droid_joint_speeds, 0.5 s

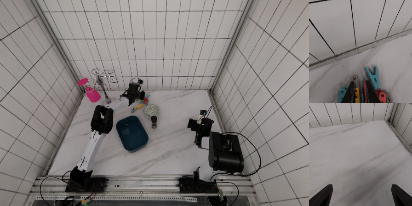R joints -10 89 22 41 -5 2, 376 -357 83, 89 -7 -44, -11 -99 -7, 93. L joints -23 153 127 -7 -1 0, 654 37 72, 79 -31 -53, -37 -93 0, 15. Camera -145 -74 870, 65 1 -76, 1 -100 -1

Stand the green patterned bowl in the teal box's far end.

[0.00, 0.00, 0.00, 0.00, 0.00, 0.00, 0.00, 0.00, 0.00, 0.00, 0.00, 0.00, 0.00, 0.83]
